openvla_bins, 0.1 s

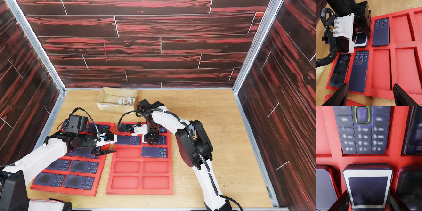R -35 171 942, -10 64 77, 2 -77 64, 53. L -207 176 833, 75 21 63, 6 92 -39, 65. Camera 879, -1 -63 -77

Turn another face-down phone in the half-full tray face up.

128 128 128 128 128 128 53 128 128 128 128 128 128 184
